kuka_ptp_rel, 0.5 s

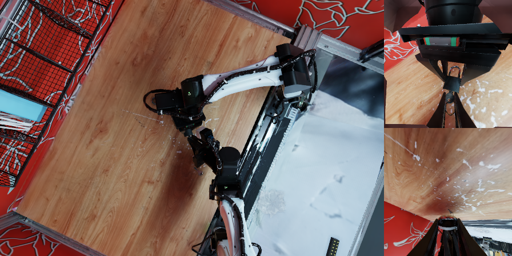R joints 36 114 91 -58 -25 81, 290 -7 95, -14 42 -90, -70 -68 -21, 32. L joints -62 88 35 16 -37 -1, 258 19 98, 83 -29 -47, -48 -80 -35, 15. Camera 251 39 872, 3 -7 -100, -90 -43 0

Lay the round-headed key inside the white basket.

R: PTP_REL {A1 -1.36, A2 -0.04, A3 -0.18, A4 0.25, A5 -0.25, A6 -0.38}
R: GRIP(0.0)
L: PTP_REL {A1 2.12, A2 -2.33, A3 -0.57, A4 -1.74, A5 5.97, A6 1.21}
L: GRIP(11.8)
